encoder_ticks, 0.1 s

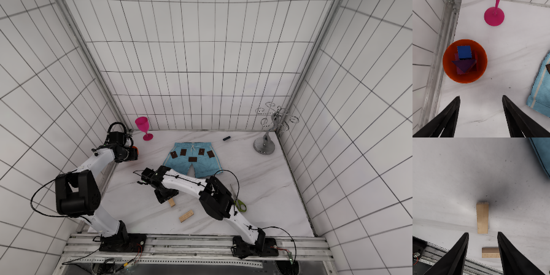R joints 66 132 116 -70 2 32, 198 118 61, 6 5 -100, 55 -83 -1, 48. L joints 9 97 71 -34 -2 -2, 411 375 112, 48 10 -87, 20 -98 0, 68. Camera -124 -89 880, 67 2 -74, 2 -100 -1
2795,3553,3373,1246,2075,2415,48,2151,3151,2854,1658,2026,2026,68

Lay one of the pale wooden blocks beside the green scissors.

2790,3567,3330,1304,2075,2405,49,2151,3151,2854,1658,2026,2026,68
